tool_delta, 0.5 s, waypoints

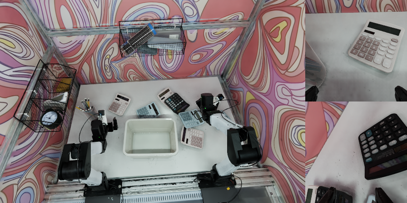R 303 877 582, 17 61 77, 57 57 -58, 45. L -312 917 491, -5 43 90, 100 2 5, 95. Camera 997, -2 83 56, 100 2 0

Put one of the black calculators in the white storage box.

R500509500463496569499
